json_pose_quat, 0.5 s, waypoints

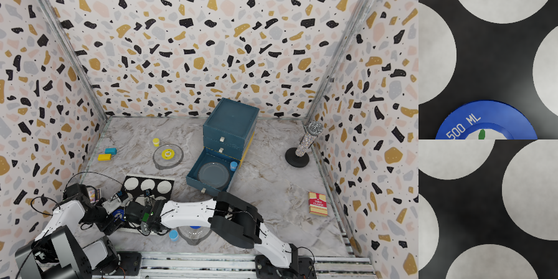R 150 178 20, 32 27 -91, 42 -90 -11, 0. L 160 334 16, 27 -25 -93, -69 -72 -1, 86. Camera -139 -43 866, 64 1 -77, 2 -100 0
{"right": {"position": [0.150, 0.178, 0.020], "rotation": [0.100, -0.956, -0.202, -0.189], "gripper": 0.000}, "left": {"position": [0.160, 0.334, 0.016], "rotation": [0.067, 0.912, -0.365, 0.175], "gripper": 0.086}}

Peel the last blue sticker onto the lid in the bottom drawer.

{"right": {"position": [0.147, 0.174, 0.006], "rotation": [0.088, -0.959, -0.203, -0.175]}, "left": {"position": [0.159, 0.333, 0.014], "rotation": [0.071, 0.911, -0.366, 0.175], "gripper": 0.056}}
